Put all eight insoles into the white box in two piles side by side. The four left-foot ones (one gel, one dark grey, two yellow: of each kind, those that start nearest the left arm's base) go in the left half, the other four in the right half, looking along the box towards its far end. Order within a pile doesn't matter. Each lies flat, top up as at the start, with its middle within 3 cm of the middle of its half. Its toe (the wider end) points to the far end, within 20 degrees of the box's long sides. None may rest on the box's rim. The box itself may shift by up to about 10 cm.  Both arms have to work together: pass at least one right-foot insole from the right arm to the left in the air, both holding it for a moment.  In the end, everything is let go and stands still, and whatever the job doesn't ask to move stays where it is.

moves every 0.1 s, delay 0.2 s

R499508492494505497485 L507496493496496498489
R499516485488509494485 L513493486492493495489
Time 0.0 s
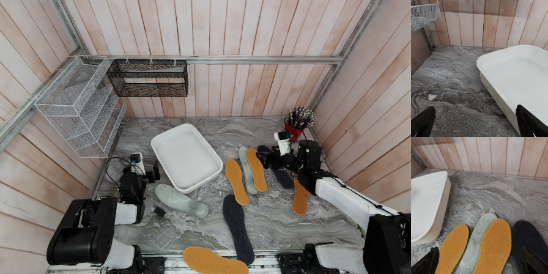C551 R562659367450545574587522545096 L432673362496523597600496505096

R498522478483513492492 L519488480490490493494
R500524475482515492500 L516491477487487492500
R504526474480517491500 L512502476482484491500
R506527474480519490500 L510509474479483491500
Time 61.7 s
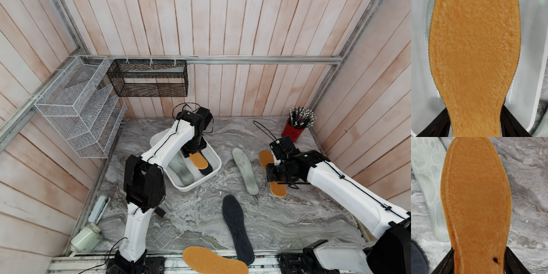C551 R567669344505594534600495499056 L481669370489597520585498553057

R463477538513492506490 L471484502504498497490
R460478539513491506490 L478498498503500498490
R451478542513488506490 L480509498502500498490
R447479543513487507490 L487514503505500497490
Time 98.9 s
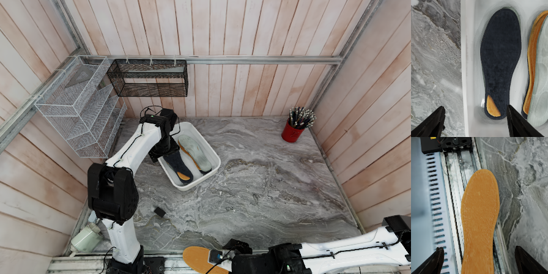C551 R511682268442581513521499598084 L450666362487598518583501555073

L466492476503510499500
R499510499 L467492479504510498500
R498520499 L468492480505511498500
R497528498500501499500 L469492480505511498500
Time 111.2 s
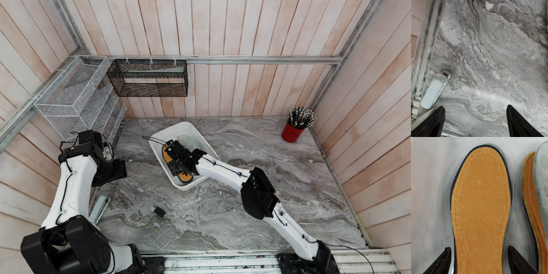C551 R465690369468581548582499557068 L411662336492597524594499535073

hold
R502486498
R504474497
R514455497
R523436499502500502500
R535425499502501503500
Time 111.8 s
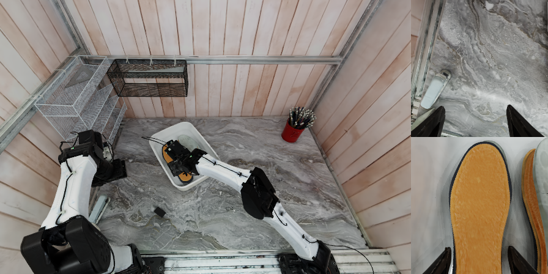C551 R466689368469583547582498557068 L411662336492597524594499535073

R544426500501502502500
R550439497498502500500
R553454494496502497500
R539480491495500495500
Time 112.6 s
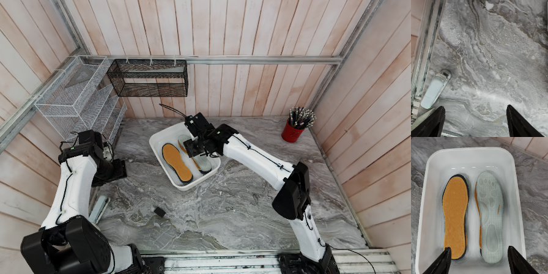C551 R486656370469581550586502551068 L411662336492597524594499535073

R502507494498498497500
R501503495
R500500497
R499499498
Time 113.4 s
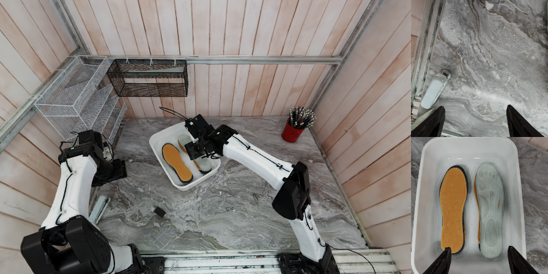C551 R487658369470583548585500552068 L411662336492597524594499535073

R499498499
hold
hold
hold
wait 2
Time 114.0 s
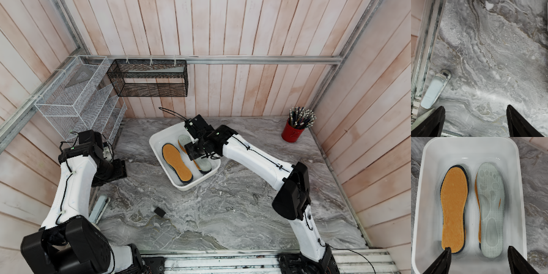C551 R487658369470583548585500553068 L411662336492597524594499535073

hold
hold
hold
hold
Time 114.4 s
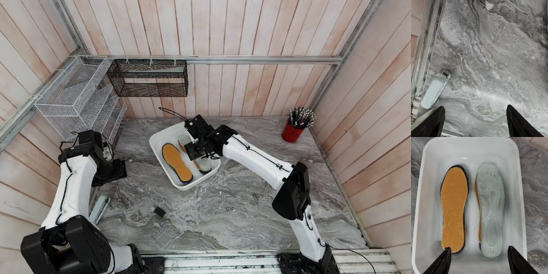C551 R487658369470583548585500553068 L411662336492597524594499535073

hold
hold
hold
hold
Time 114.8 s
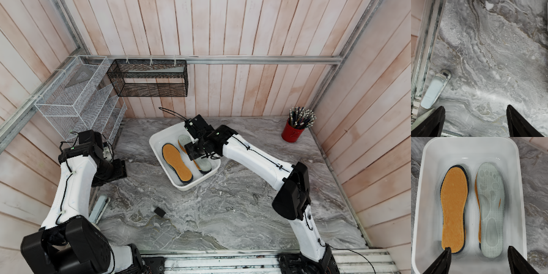C551 R487658369470583548585500553068 L411662336492597524594499535073

done
